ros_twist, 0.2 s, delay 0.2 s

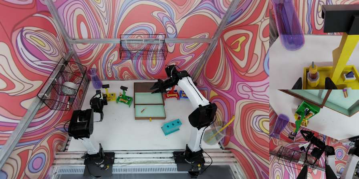R 383 -69 261, 5 76 -65, -93 -20 -31, 26. L 454 342 111, 96 7 -26, 8 -100 0, 31. Camera -122 58 885, 64 0 -77, -1 -100 -1

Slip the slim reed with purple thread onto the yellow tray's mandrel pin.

right_twist: {linear: {x: 0.000, y: 0.000, z: 0.000}, angular: {x: 0.00, y: 0.00, z: 0.00}}
right_gripper: {position: 0.026}
left_twist: {linear: {x: 0.001, y: -0.001, z: -0.002}, angular: {x: 0.00, y: 0.00, z: 0.00}}
left_gripper: {position: 0.031}
